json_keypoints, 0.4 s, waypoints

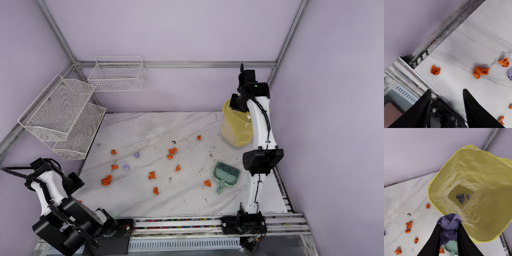R 472 -301 317, 53 -4 -85, -25 -96 -10, 23. L 141 470 120, 13 15 -98, 74 -67 0, 52. Camera -130 -48 897, 63 -3 -78, -3 -100 2
{"right": {"points": [408.7, -295.5, 419.2, 477.0, -279.9, 319.4, 466.4, -321.5, 315.0]}, "left": {"points": [125.3, 452.2, 237.6, 167.7, 446.4, 120.0, 114.4, 494.3, 120.2]}}

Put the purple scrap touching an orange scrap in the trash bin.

{"right": {"points": [435.4, -340.5, 396.0, 501.2, -318.9, 296.1, 494.7, -357.8, 291.3]}, "left": {"points": [125.3, 452.3, 237.7, 168.0, 446.1, 120.0, 114.3, 494.4, 120.1]}}
